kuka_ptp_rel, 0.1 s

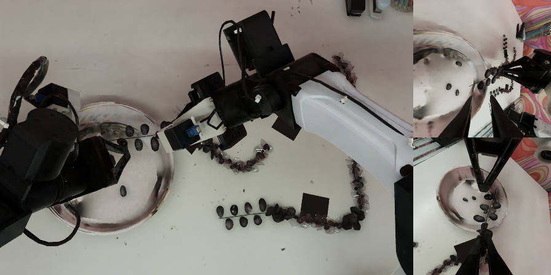R joints 28 103 68 -31 -43 -89, 295 -20 99, -6 73 -68, 82 42 39, 10. L joints -41 69 38 -13 7 -57, 246 69 115, 46 -55 -70, 7 -76 65, 27. Camera 1 2 853, 34 -8 -94, -4 -100 7

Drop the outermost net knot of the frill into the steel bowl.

R: GRIP(0.0)
L: PTP_REL {A1 -0.32, A2 0.75, A3 -0.15, A4 1.00, A5 -0.44, A6 -0.15}
L: GRIP(28.3)
